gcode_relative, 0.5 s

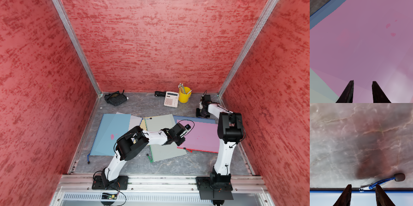R 478 -321 28, 35 -4 -94, -12 -99 0, 33. L 284 -149 34, 35 -56 -75, -85 -53 0, 26. Camera -120 52 904, 64 0 -77, 1 -100 1

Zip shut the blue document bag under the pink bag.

T1 G91 G1 X-0.3 Y-0.1 Z-0.6 A0.0 B0.0 C0.0 S33.8
T2 G91 G1 X-0.4 Y0.3 Z0.1 A0.0 B0.0 C0.0 S25.7
